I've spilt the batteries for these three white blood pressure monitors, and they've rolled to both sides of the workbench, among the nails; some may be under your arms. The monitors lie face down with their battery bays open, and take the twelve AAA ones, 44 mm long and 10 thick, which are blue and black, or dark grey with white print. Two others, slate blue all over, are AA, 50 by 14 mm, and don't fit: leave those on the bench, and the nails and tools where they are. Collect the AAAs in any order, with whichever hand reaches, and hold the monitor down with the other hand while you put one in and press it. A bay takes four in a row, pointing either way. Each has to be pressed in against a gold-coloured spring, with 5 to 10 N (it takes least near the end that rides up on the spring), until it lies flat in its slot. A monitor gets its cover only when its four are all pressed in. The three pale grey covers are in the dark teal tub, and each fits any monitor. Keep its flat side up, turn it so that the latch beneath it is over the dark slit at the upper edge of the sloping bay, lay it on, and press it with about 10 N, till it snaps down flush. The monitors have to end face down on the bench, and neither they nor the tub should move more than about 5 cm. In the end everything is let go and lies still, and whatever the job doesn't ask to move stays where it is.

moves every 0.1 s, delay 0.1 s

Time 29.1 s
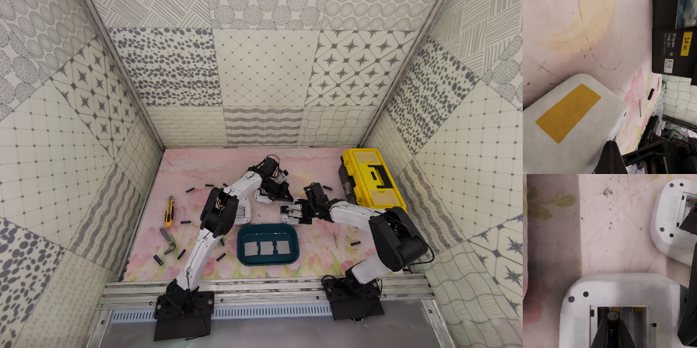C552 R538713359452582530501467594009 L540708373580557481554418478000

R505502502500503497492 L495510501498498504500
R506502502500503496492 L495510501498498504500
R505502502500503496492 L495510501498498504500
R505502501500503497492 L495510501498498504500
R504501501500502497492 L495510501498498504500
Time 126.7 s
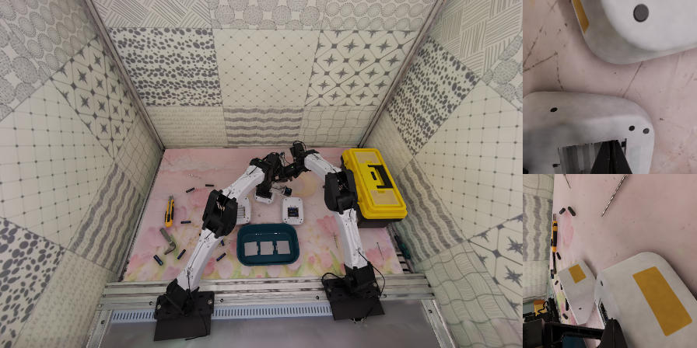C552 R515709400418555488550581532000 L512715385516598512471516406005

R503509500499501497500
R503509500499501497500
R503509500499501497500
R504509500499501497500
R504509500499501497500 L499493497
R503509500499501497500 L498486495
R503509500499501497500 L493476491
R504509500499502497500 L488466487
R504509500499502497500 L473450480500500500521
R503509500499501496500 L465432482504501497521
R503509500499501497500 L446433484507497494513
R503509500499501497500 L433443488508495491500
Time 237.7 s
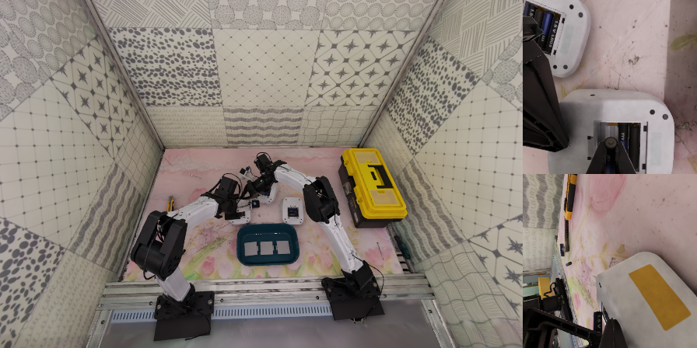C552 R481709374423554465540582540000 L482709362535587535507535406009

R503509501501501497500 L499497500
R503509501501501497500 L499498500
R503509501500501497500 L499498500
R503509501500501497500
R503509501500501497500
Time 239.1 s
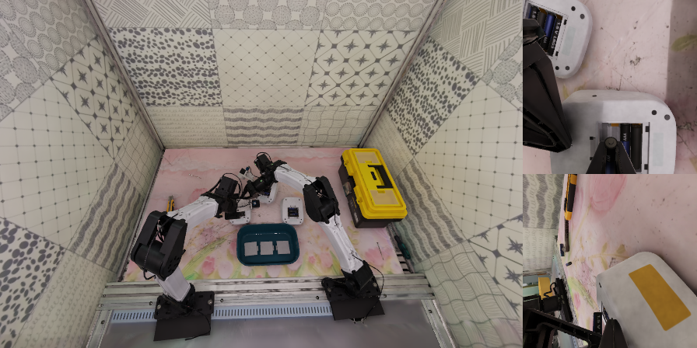C552 R481709374423554465540582540000 L482709363535587535507535407009

R503509501501501497500 L499512501
R503509501500501497500 L498511501498499502492
R503509501501501497500 L496511500498499503492
R503509501501501497500 L496512500498499503492
R503509501501501497500 L497512500498499503492
R503509501500501497500 L497512500498499502492
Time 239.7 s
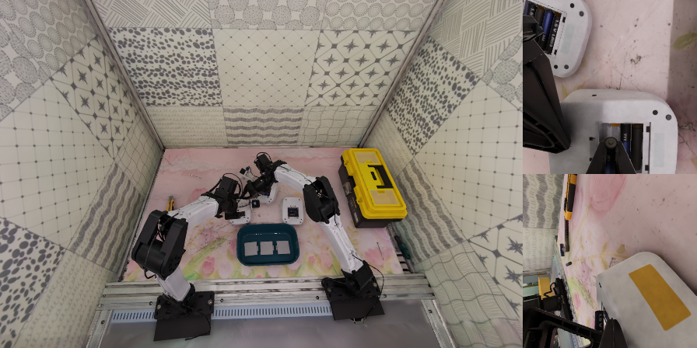C552 R481709374424554465540582540000 L482710363534587535507535407009

R503509501501501497500 L497512499498500502492
R503509501501501497500 L498511499
R503509501500501497500 L498510499
R503509501501501497500 L498508499
R503509501501501497500 L499504500
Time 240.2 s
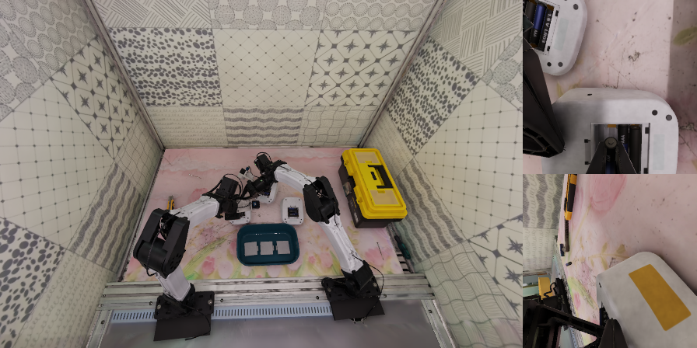C552 R481709374424554465540582540000 L482712363533588534506534406009

R503509501501501497500
R503509501501501497500
R503509501501501497500 L499502499
R503509501500501497500 L499502499
R503509501501501497500 L499502498
R503509501501501497500 L500501498
R503509501501501497500 L500501498
R503509501501501497500 L500501498
R503509501500501497500 L499501498
R503509501501501497500 L499501498
R503509501501501497500 L499501499499499500514
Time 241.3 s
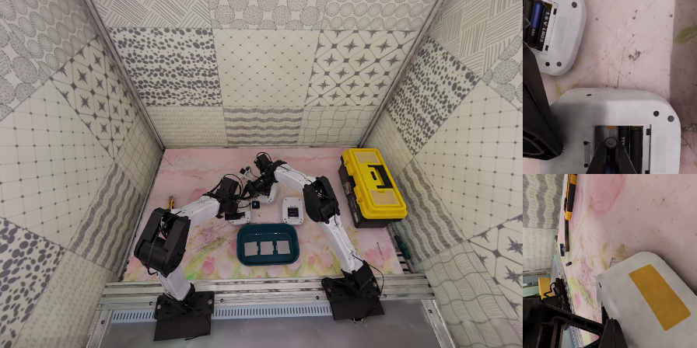C552 R481709374423554465540582540000 L482712363533588534506534406009

R503509501501501497500 L500500499499500500509
R503509501501501497500 L500500499499500500507
R503509501500501497500
R503509501501501497500
R503509501501501497500
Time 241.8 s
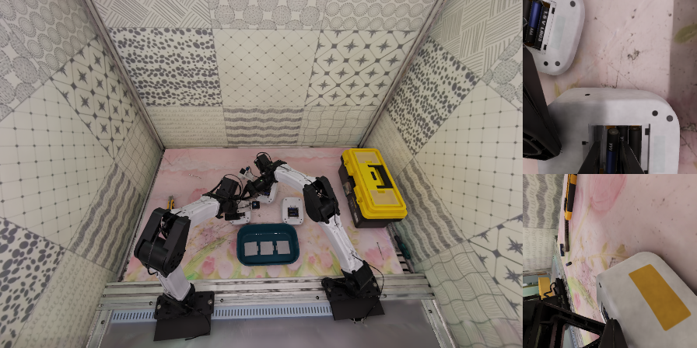C552 R481709374423554465540582540000 L482713363533588534506534406018

R503509501500501497500
R503509501501501497500 L501490502502500499500
R503509501501501497500 L502481504505500498500
R503509501501501497500 L502474505507500497500
R503509501500501497500 L503467507509500496500
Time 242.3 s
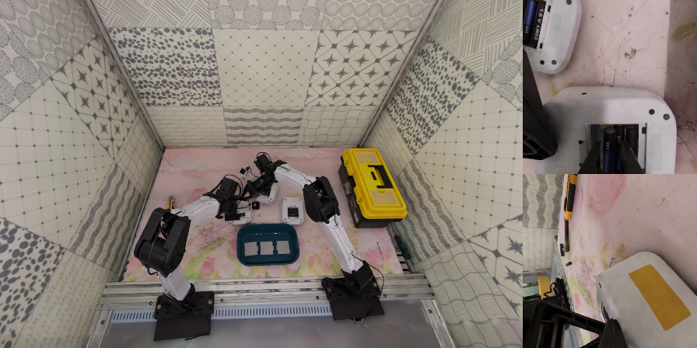C552 R481709374423554465540582540000 L481712362533589533506533406018

R503509501501501497500 L505472506507497502500
R503509501501501497500 L507481505504495509500
R503509501501501497500 L508489504502492515500
R503509501501501497500 L506495503500490518500
R503509501501501497500 L497505502498490515500
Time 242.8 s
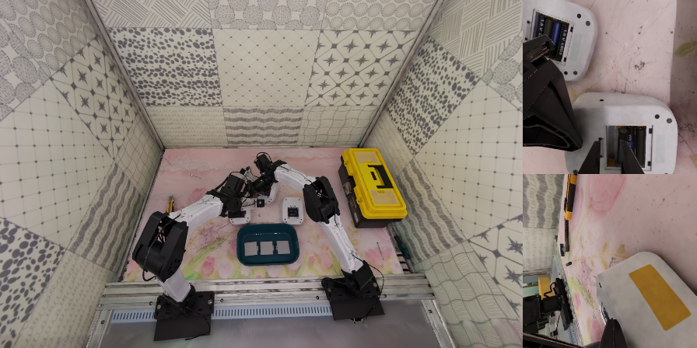C552 R481709374423554465540582540000 L486706363526589538504539408018

R503509501501501497500 L491509500497491511500
R503509501500501497500 L489507500498494506500
R503509501500501497500 L492504502499495504500
R503509501501501497500 L496504503500497502500
R503509501501501497500 L497506503499497502500
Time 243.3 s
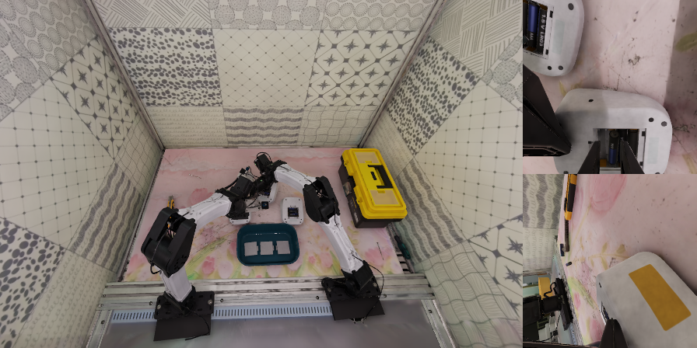C552 R481709374423554465540582540000 L485709362514592536504535407018

R503509501501501497500 L498505504
R503509501501501497500 L498502504
R503509501501501497500 L498498505
R503509501501501497500 L499496505
R503509501501501497500 L499496505
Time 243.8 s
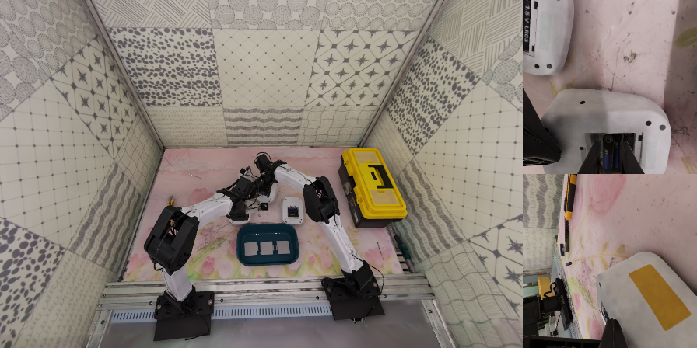C552 R481709374423554465540582540000 L485711362512593534504534406018

R503509501501501497500 L499496505
R503509501501501497500 L499496505
R503509501500501497500 L499497504
R503509501501501497500 L499498503
R503509501501501497500 L499499502
R503509501501501497500
